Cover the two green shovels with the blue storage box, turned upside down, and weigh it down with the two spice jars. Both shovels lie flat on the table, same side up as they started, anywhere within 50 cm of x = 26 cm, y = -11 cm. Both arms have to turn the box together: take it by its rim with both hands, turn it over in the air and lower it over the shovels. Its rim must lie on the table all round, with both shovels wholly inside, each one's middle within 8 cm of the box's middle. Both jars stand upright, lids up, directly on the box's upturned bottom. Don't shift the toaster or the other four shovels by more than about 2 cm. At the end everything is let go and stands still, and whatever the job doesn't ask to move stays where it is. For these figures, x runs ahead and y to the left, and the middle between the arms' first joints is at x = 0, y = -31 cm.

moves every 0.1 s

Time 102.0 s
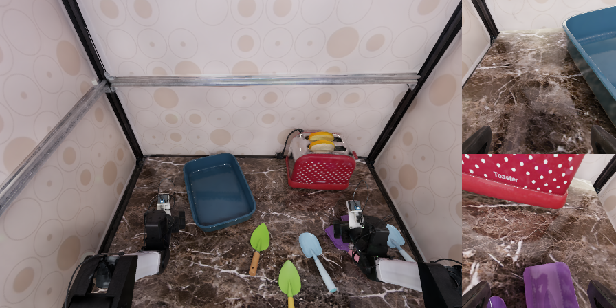C545 R602696358515549586597476497088 L432690367485542590599513510088

R501492500500500500460 L500491500500500500471
R501485500500500500460 L500483499500500500471
R490481500499499502479 L508471508498501499485
R479476502499499505500 L515459519497501497500
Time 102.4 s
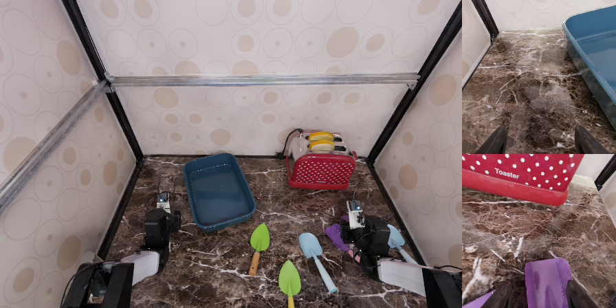C545 R601694357514551585597477498049 L433687367486543589599513509060

R458484500496498510500 L530461538494502495500
R441496495491498515500 L539473546490501492500
R431505486487499518500 L540495539484499489500
R430507480484501520500 L536513528480497486500
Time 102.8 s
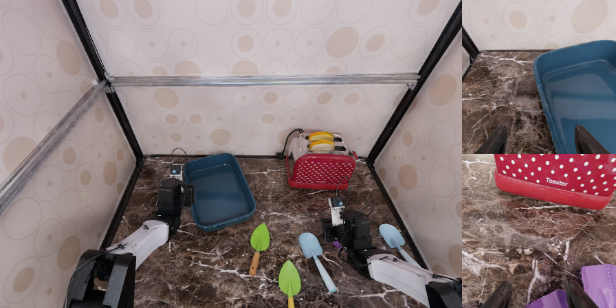C545 R580694356500559580599489509049 L447674383494548588600505504060

R432505472483503519500 L528517504474494483500
R434503467482504519500 L524511489471491480500
R439502458481506517500 L516510471467488479500
R443502452480507515500 L511516458464487479500
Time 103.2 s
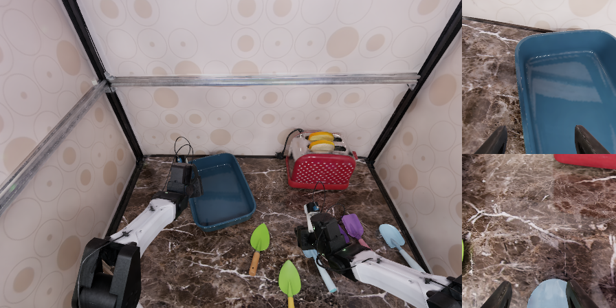C545 R555697346485572568599508513049 L454674384498568574599490512060

R451501444479509511500 L504527449462487482500
R457500439479510508500 L500532445463487484500
R467500433480512503500 L498526453470490488500
R475501428480514500500 L497518463478491491500
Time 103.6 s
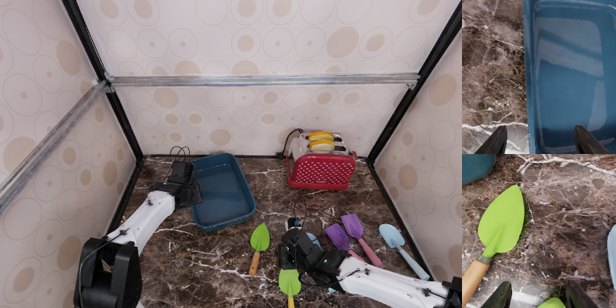C545 R536698326479583551598518510049 L455681371502587549595483526060

R487498424482516495500 L497509477486494494500
R497495422485517492500 L499503488492496496500
R510489424489517489500 L500499495496498498500
R520486426493517487500 L500498498497498499500
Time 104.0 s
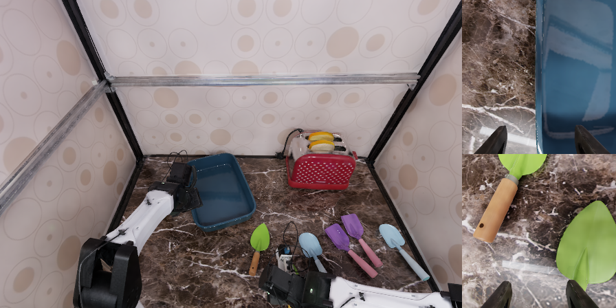C545 R528697300486592538599514502049 L454683367503591542594483531060

R529484438497516487500 L499498499
R532482450500515488500 L499497500
R532484468502514489500 L499498500
R527484480503512492500
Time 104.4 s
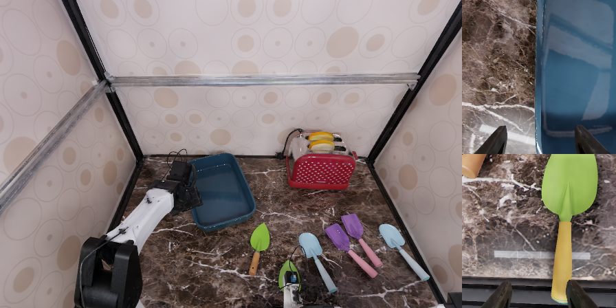C545 R531694281497594534600505495049 L454682367503591541593483532060

R521487493504509494500
R516490500504506495500
R512491504504504497500
R508492505504503498500
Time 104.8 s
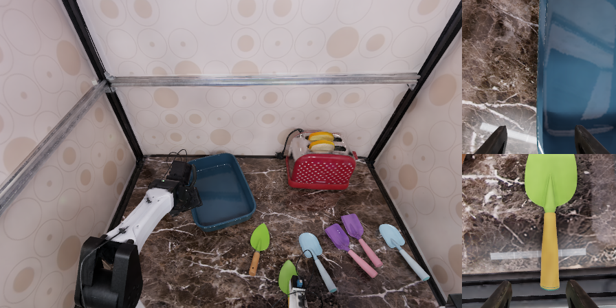C545 R534693279502594534599502489049 L454682366502592540593483533060

R507492505504502498500
R506492505504502498500
R505493504503501498500
R503494502
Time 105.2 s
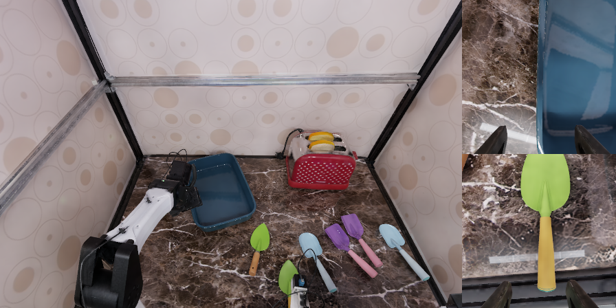C545 R536692280504593536599501488049 L454682366502592540593483533060

R502497501
R501498500
hold
hold
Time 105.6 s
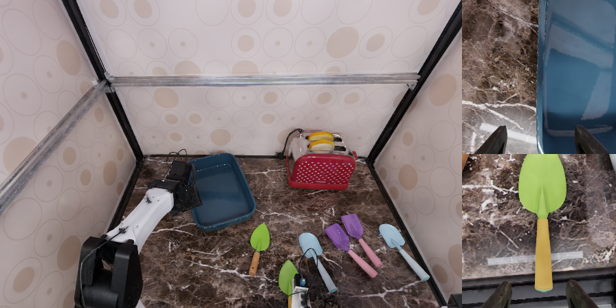C545 R536691281505593537599500488049 L454682366502592540593483533060

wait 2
R501507501
R504514502
R505529507
R507542511
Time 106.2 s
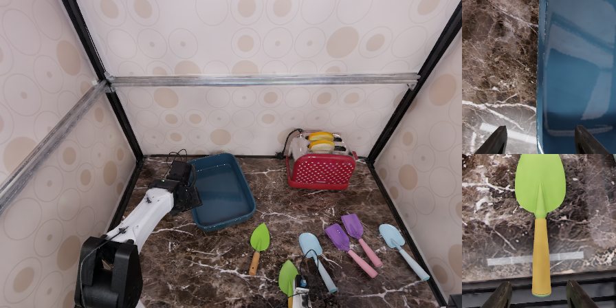C545 R538695281505593537599500487049 L454682366502592540593483533060

R503543513
R497540514
R493531512500498502500
R494524510500498502500
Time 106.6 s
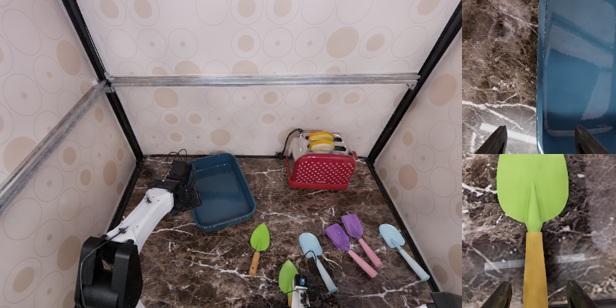C545 R539705285505593537599501486049 L454682366502592540593483533060

R496517507
R498514505
R501513504
R503512503
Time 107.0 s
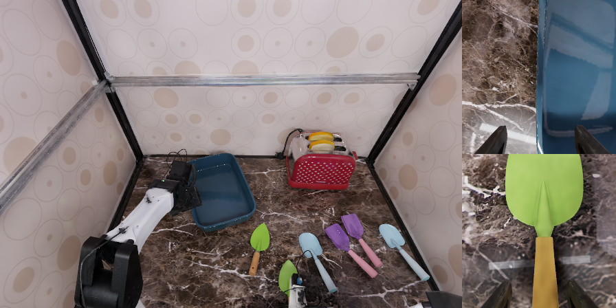C545 R537706286501593538599504487049 L454682367502592540593483533060

R505510503
R505510502500499497500
R506510502500499497500
R506510502500499497500
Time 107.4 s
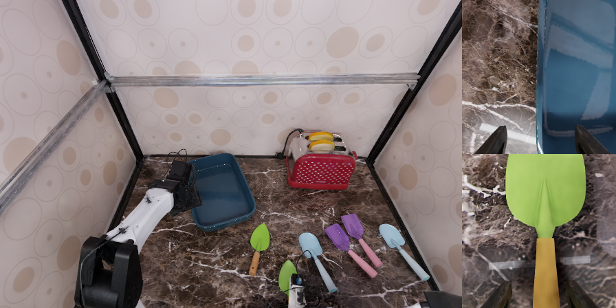C545 R537708286502593538599503487049 L454682367502592540593483533060

R505508502
R502504502
hold
hold
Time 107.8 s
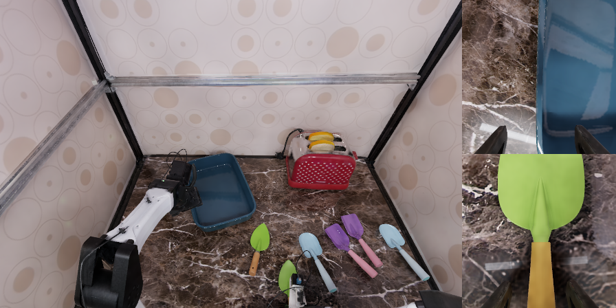C545 R538709286503593538599502488049 L454682367502592540593483533060

hold
hold
R501500500500500500460
R501500500500500500460
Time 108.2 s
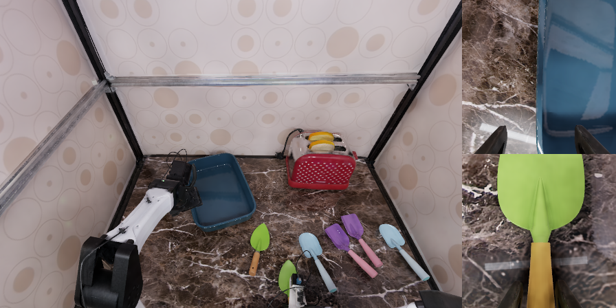C545 R538709286503593538599502488025 L454682367502592540593483533060

R501500500500500500471
R500500500500500500479
R500500500500500500479
R501500499500500500479
R501492499
R501484499
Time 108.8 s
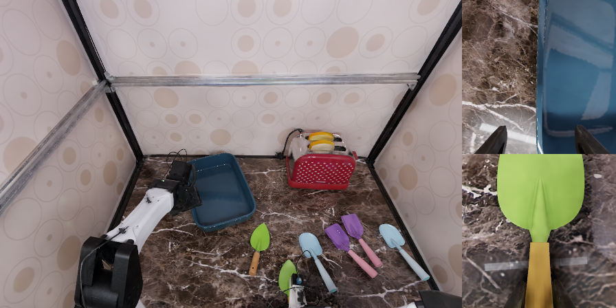C545 R539709286504593538599501488022 L454682367502592540593483533060

R491475504
R477466508500502502490
R454462518501503504490
R443466524502503502490
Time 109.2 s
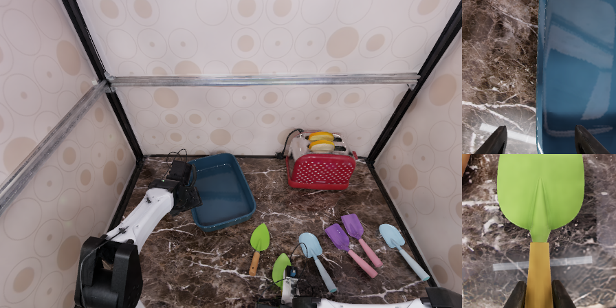C545 R529700290501592538599504485022 L454682367502592540593483533060

R437473530502503500490
R435476533502502500490
R436484537502502500490
R438492539501502499490
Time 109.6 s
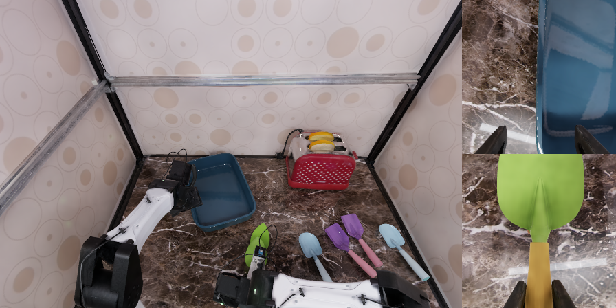C545 R507694303501592539598507481022 L454682367502592540593483533060

R446511538500502496490
R452525537498502494490
R469531526498501494490
R480530516498500496490
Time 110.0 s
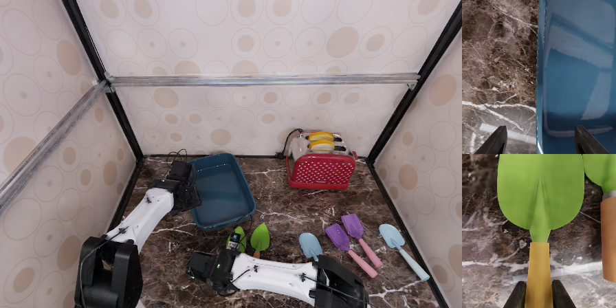C545 R493704315507592538597502478022 L454682367502592540593483533060

R492521505
R491513501
R490506501500499503490
R491506500
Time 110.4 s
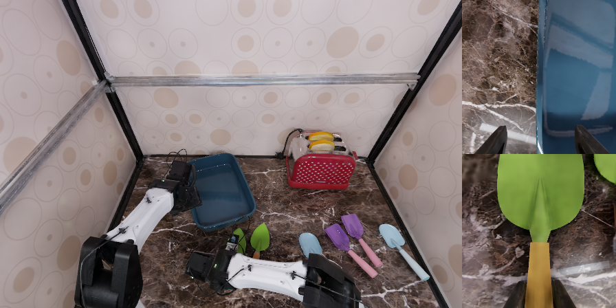C545 R492708316509592537598500478022 L454682367502592540593483533060

R494506500499499501521
R496506499499500501521
R497505499499500500518
R497504499
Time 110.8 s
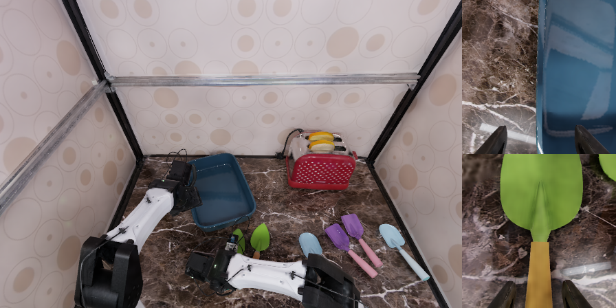C545 R492708316508592538598500478041 L454682367502592540593483533060

R497505499
R497504499
R496496496
R495486493
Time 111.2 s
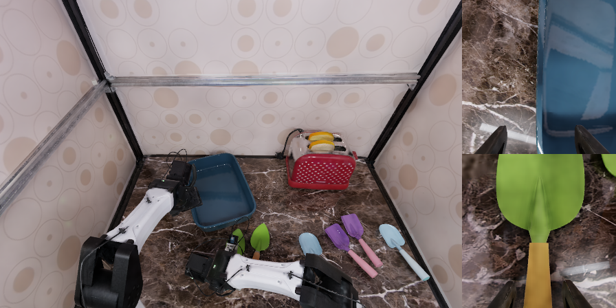C545 R492709316509592537598499478041 L454682367502592540593483533060

R494471491
R497460489499499502500
R501454503498497502500
R504450519498494502500
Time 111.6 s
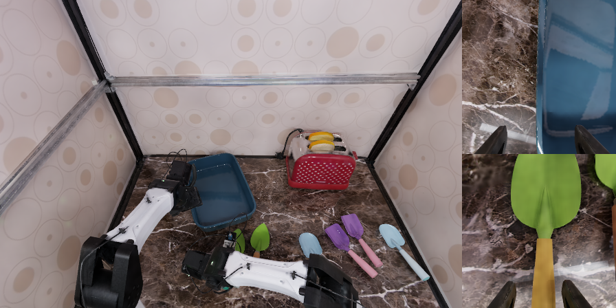C545 R490703317509592537598499480041 L454682367502592540593483533060

R509449543497490504511
R515450563497487505511
R520456572497484506512
R518460572498481506507
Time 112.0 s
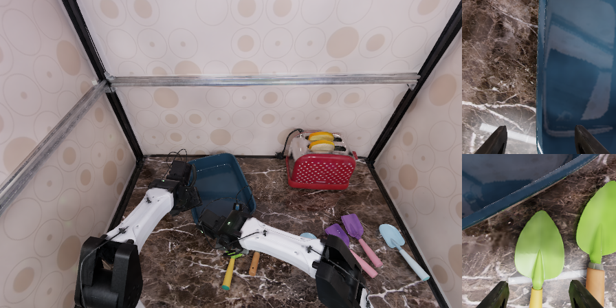C545 R498694339505594535599501485056 L454682367502592540593483533060

R516463567498477508505
R513465565499475509500
R515472563500474509500
R516479563501474509500
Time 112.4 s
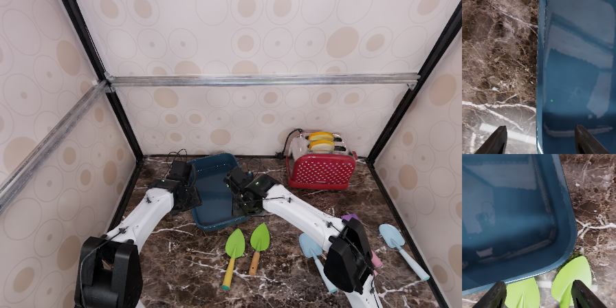C545 R508683363492593535600508501059 L454682367502592540593483533060

R514490553501476508500
R511494545501477508500
R503495529501480508500
R497492520502483508500
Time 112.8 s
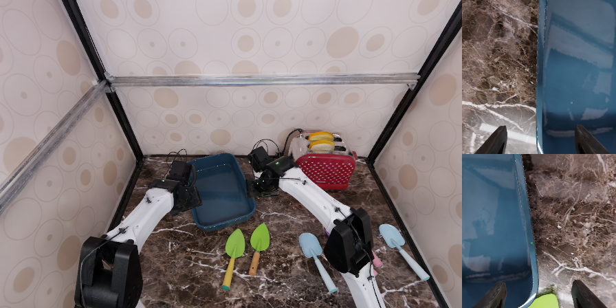C545 R518683378484593533598512516059 L454682367502592540593483533060

R490491508501487507500
R486491503502491506500
R486492500501494505500
R489494499501496504500
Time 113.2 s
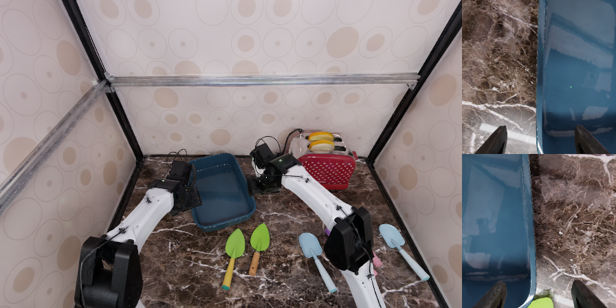C545 R518682380480592532597514522059 L454682367502592540593483533060

R489494499501496504500
R490495499500497504500
R491495500501497504500
R492496500501498503500
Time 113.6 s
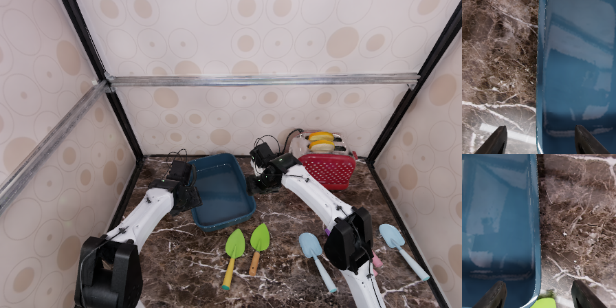C545 R516682380477592532596516524059 L454682367502592540593483533060

R495498500
R496498500
R497498500
R498499500
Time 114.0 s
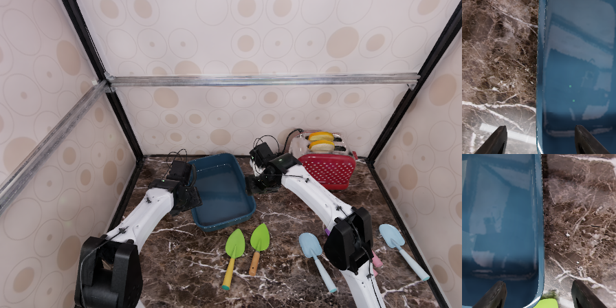C545 R515681380475592532595517525059 L454682367502592540593483533060

hold
hold
hold
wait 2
R500507504 L501507499501500500500
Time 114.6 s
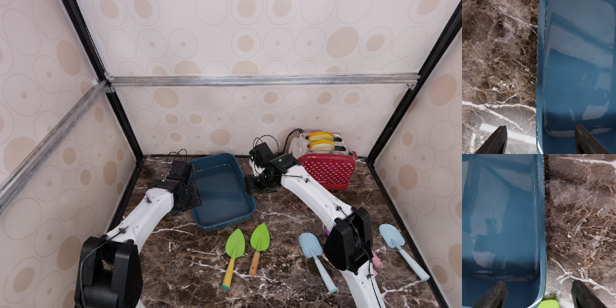C545 R515681380475591532595517525059 L454682367503591540593483533060

R498513509 L503514499502500501500
R495529512 L505531499
R492543513 L507544498
R492549509 L507545501
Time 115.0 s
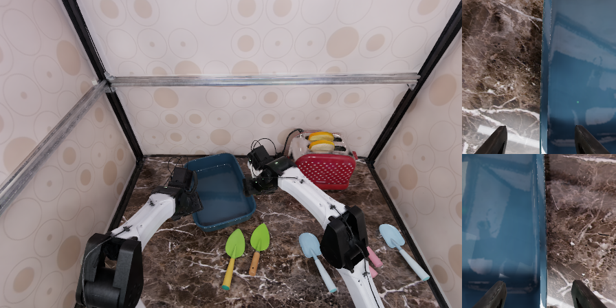C545 R513689382475591532595517525059 L454691366502591540593483533060

R492551505 L508541504
R493539503500500500487 L507527506503500501486
R493527503501500501487 L505518505503500501486
R495516504501500501479 L504512503502500501480
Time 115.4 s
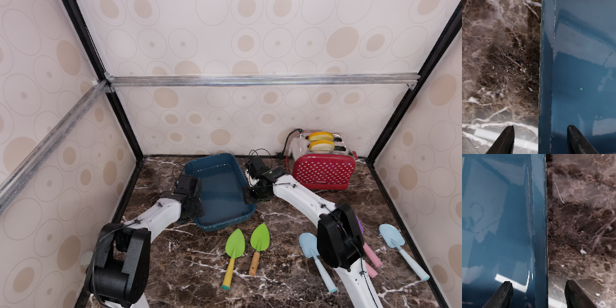C545 R512700382475592531595517526043 L456699368503591541593482533043

R497511503501500501486 L503510500501500501487
R498509502500501500493 L502510497500500501493
R500510500 L501509495
R501509499 L501508494
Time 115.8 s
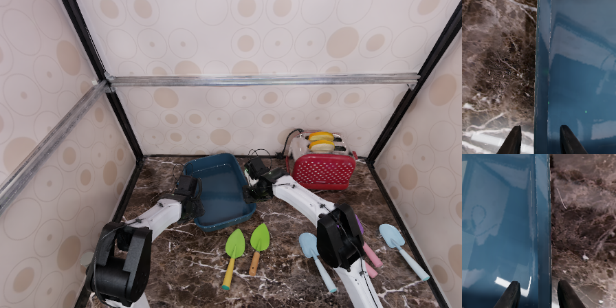C545 R511700383474591533595517526033 L456700369503590543593481532033

R501509498 L501508494
R501510498 L501508493
R501510498 L501507494
R502509498 L501504496
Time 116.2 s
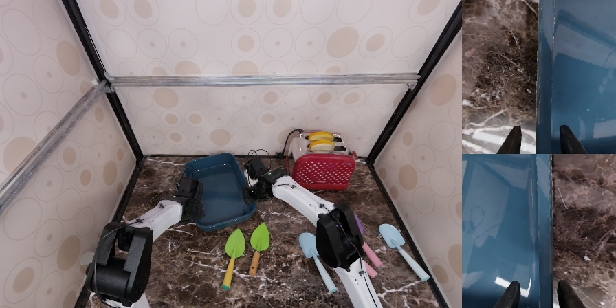C545 R511701383474591532595517526033 L457702367503591542593482532033

R502507498
R501504499
R501500500
hold
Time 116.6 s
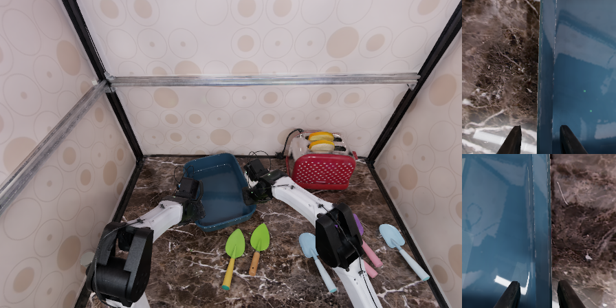C545 R511703383475592531595517526033 L457702367502591542593483533033

hold
R500499500500500501467 L500500500499500500466
R500499500500500501467 L500500500500500500466
R500499500500500500487 L500500500500500500488
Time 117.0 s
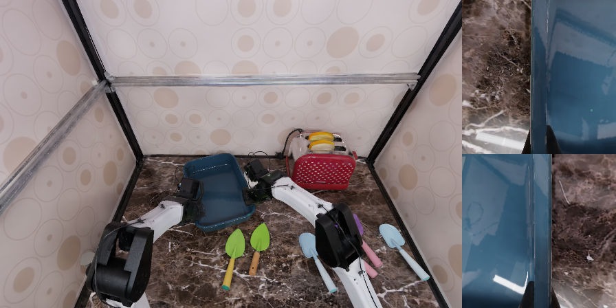C545 R511703382475592531595517528003 L457702367502591542594484530003

R501497501
R501498501 L499500500499497498500
R501498501 L499500500499497498500
R502492499500502501498 L501493498500497499497
R503485497501502502498 L503487496501498499497
R507469495502503502498 L506471494502498499497
R512453492503503502498 L509455493503499499497
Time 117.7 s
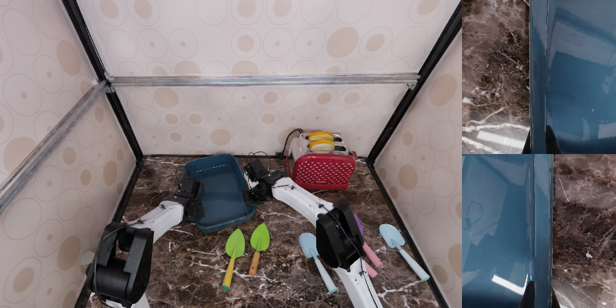C545 R512702381475592530595516528003 L458701366501591541594485530003

R520434488504505502498 L516438494504501498497
R527419488505508502498 L522425499506503498497
R533412486506510501498 L528421502507506496497
R538413483506512500498 L532424502507507495497
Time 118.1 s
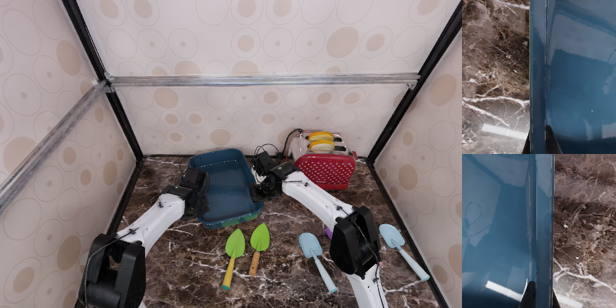C545 R519686376479593531596514523003 L464685363504592540596485525003

R541420477504513499498 L535432498505508494497
R543426472503514499498 L537438494503509493497
R544431469502515499498 L538442492502510493497
R544433467502516498498 L540445491502510493497
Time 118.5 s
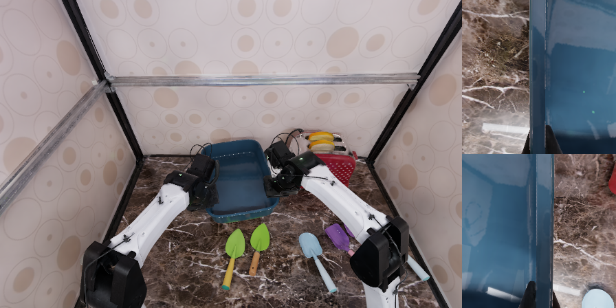C545 R531668367486593533599511512003 L475668361512591539597481515003

R541441469503515499498 L537453493502510493497
R537449473503514499498 L535460495502509493497
R529459480503512499498 L528470498502506494497
R522466486504509500498 L521476500503504494497
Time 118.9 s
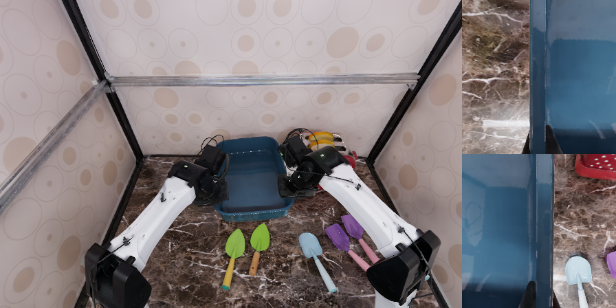C545 R540657358492595532600507503003 L484660357518592535597478506003

R514473494505507501528 L514481503504502495497
R510477498505506502528 L510484505504501496497
R507478499506503501519 L508483507506501496497
R507480499505500500500 L508479509508503496497
